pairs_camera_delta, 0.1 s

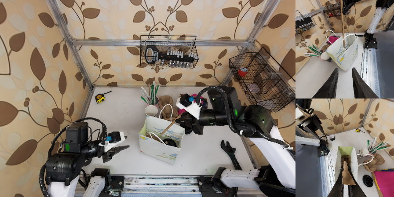R 123 84 553, -76 16 62, 35 -71 61, 6. L -93 178 564, 83 -1 56, 31 84 -45, 30. Camera 893, 0 -63 -77

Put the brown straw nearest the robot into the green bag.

R: position x=-20 y=+5 z=+22 rotation rx=+1.1 ry=+1.2 rz=+1.1 grip=-2 | L: position x=+0 y=+0 z=+0 rotation rx=+0.0 ry=-0.1 rz=+0.0 grip=+1
